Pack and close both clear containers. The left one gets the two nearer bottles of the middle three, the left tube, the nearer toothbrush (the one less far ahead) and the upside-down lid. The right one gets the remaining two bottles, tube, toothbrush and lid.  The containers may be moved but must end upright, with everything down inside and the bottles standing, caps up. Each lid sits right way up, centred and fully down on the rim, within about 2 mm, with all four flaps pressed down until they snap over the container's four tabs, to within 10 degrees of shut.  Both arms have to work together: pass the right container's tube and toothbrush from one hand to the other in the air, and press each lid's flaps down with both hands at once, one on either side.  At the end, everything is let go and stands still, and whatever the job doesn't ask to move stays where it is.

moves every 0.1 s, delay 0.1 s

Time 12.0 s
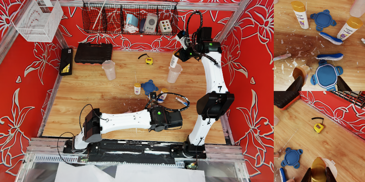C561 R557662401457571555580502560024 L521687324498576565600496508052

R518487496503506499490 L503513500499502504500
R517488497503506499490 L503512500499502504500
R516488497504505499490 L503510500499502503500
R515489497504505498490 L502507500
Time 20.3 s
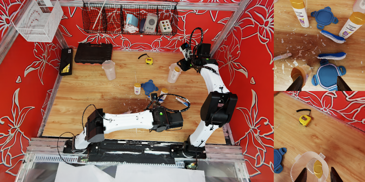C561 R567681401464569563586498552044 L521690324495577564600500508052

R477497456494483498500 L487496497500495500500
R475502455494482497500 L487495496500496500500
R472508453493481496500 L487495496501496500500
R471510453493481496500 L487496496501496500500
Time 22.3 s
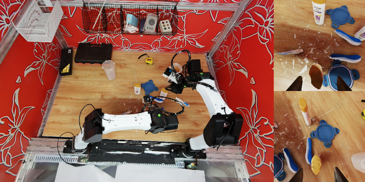C561 R544687362443576531544497590050 L512693322485577563598502520052

R496518496496498500500 L493492499501499498500
R497516496496498500500 L493492499
R497512497496498500500 L493492499
R497511496496498500500 L493491499
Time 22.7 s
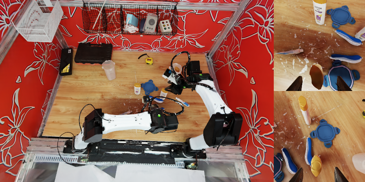C561 R544689362443576531544497590050 L512693322485577562598502521052

R497511496496498500500 L494491499
R496511496496498500500 L495492499
R497511495495498500500 L497495499
R497510496495498500500 L498499500
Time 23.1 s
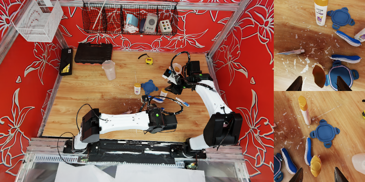C561 R544689362443576531543496590050 L511691322486577563598500521052

R498509497496499500500
R498506496497500500500
R499502497
R500501498
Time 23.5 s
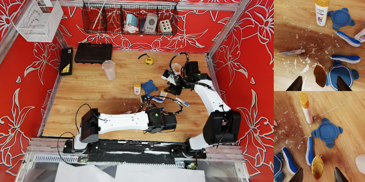C561 R543691361442577528542499591050 L510691322486577563598500522052

hold
hold
R500504499500495501500 L501506500500498499500
R499509499501490501500 L502511501501496499500
R500513500501491501500 L503515501501497499500
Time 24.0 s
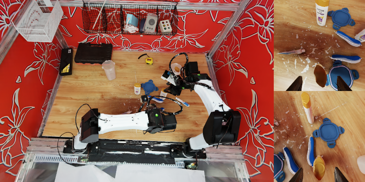C561 R543692361441577526540500592050 L510691322486577563597500522052

R501513502501494500500 L504516501
R503510503502497500500 L505518501
R503509503 L505516501
R503510504 L504516501
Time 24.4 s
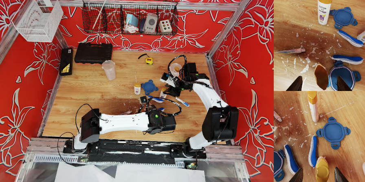C561 R542696360439577521534501594050 L510694322486576563597498524052

R503510504501500500500 L503517501
R503510504 L503516501499500502500
R503507505 L504512501
R503504505 L504510501
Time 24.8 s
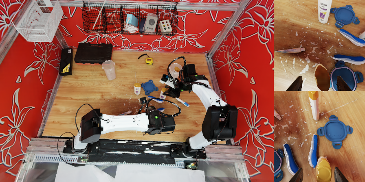C561 R542699359439577520533501594050 L510696322485576563597499524052

R503502505 L504510501
R503502505 L504510501
R503502505 L503510501
R503501504 L503510501
